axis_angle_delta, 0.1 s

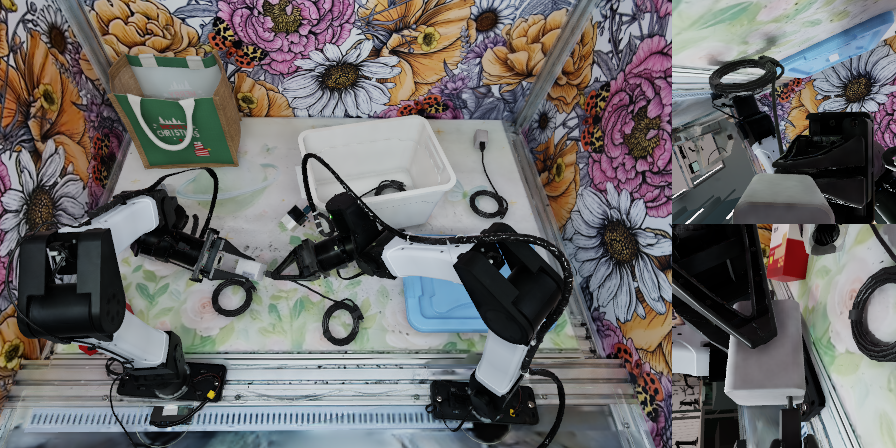R 184 111 134, -29 90 -32, 36 -21 -91, 8. L 189 176 142, -6 -92 -39, 90 -22 37, 34. Camera -162 -7 844, 55 2 -83, 6 -100 2

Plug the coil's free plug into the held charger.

right position: 0.4 0.2 0.2; rotation: 0.13 -0.91 -0.40 1.5; gripper: 0.0
left position: -0.3 -0.3 0.3; rotation: -0.63 0.77 -0.11 1.9; gripper: 0.0
